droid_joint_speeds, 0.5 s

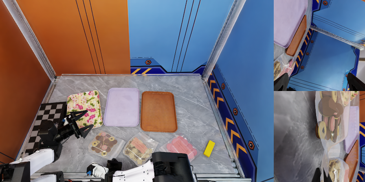R joints 93 111 68 -41 51 7, 112 55 58, 78 11 -62, 63 -17 76, 6. L joints 6 69 12 49 57 -104, 285 190 167, 62 -78 -7, 31 16 94, 94. Camera -128 -62 881, 64 0 -77, 0 -100 -1

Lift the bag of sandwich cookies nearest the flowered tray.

[0.00, 0.00, 0.00, 0.00, 0.01, 0.01, 1.00, 0.00, 0.00, 0.00, 0.00, 0.00, 0.00, 0.00]
